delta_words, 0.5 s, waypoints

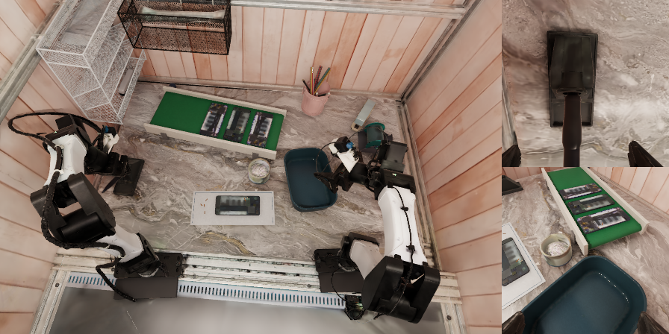R 227 756 404, -68 51 53, 62 2 78, 92. L -435 828 419, 7 98 17, 99 -6 -9, 86. Camera 942, 0 89 46, 100 0 0

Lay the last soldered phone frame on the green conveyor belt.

R up 1 tipright 1 open 1 L right 54 up 37 near 20 tipaway 4 cw 12 tipright 3 open 1
